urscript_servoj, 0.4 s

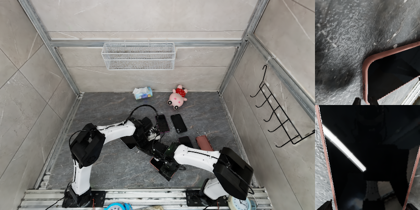R joints 54 84 44 -52 0 4, 126 -131 28, -2 -1 -100, 76 -65 -1, 71. L joints -43 117 81 -51 33 -3, 219 -21 36, -35 -41 -84, -54 -64 54, 12. Camera -117 -57 888, 64 -1 -77, -1 -100 0
servoj([0.9503, 1.4727, 0.7758, -0.9036, -0.0024, 0.0727]) # right
rq_move(56) # right
servoj([-0.7530, 2.0439, 1.4081, -0.8982, 0.5678, -0.0570]) # left
rq_move(222) # left

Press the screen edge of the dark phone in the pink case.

servoj([0.9438, 1.4720, 0.7750, -0.9020, -0.0023, 0.0610]) # right
rq_move(224) # left
